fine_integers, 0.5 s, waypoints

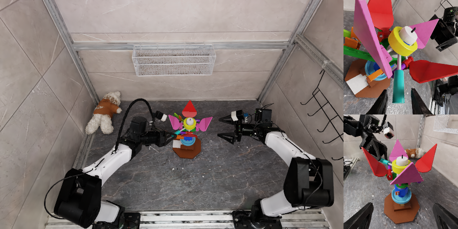R 347 -171 237, 25 95 -17, 97 -25 1, 86. L 322 61 211, 33 -87 -36, -66 -48 57, 33. Camera -122 67 897, 64 -1 -77, -1 -100 0
34743,-17079,23729,-15334,-11987,-12997,8584,32240,6108,21086,19568,-5527,8262,3299

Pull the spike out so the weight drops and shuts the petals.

34740,-17076,23732,-15332,-11982,-12982,8570,32388,5820,20634,19594,-5501,8178,3424
